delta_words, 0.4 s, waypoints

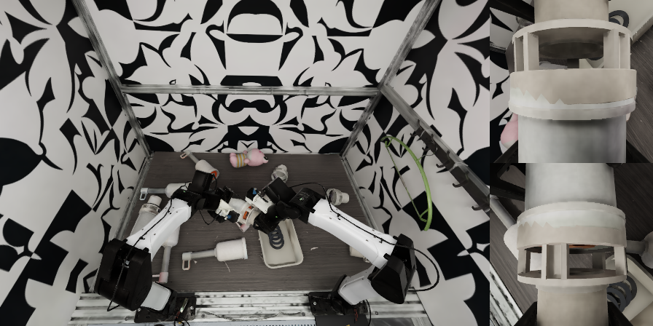R 82 716 335, -43 89 15, 58 14 80, 51. L -16 728 400, 74 64 21, -38 66 -65, 72. Camera 900, 3 76 65, 100 -4 0

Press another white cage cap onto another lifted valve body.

R left 11 up 6 away 5 tipaway 1 ccw 1 tipleft 5 close 14 L right 7 near 10 tipnear 2 cw 2 tipright 1 close 14
